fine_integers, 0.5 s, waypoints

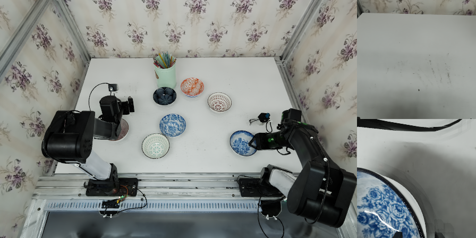R 172 -284 41, 26 36 -89, 15 -93 -33, 28. L 386 317 81, 92 12 -38, 11 -99 -5, 90. Camera -179 29 818, 52 1 -85, 0 -100 -1
17240,-28369,4144,-27476,-1424,-4080,2779,38555,31688,8150,-25264,-907,-16910,9000

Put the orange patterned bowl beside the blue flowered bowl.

16562,-29451,9446,-27589,-1596,-4155,2768,38561,31690,8163,-25260,-909,-16915,9000
